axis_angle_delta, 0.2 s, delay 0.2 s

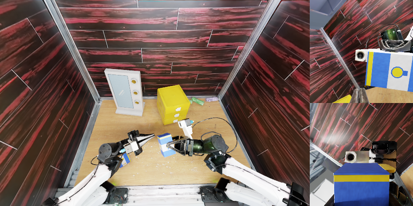R 144 -1 373, 1 98 22, 57 17 -81, 49. L 180 66 372, 18 -91 36, -77 -36 -53, 0. Camera -76 60 882, 66 -2 -75, -2 -100 1

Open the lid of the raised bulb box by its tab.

right position: 0.1 0.1 4.0; rotation: 0.88 -0.16 -0.45 8.1; gripper: 4.7
left position: -0.5 -0.9 1.5; rotation: -0.13 -0.77 -0.62 3.7
